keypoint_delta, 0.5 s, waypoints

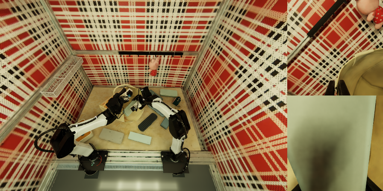R -68 716 505, -65 70 30, -52 -70 49, 66. L -144 557 518, 16 -8 98, 70 71 -6, 5. Camera 895, 1 77 64, 100 -1 0

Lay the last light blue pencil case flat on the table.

R500496500478472521519525482 L502505500500502499506509500
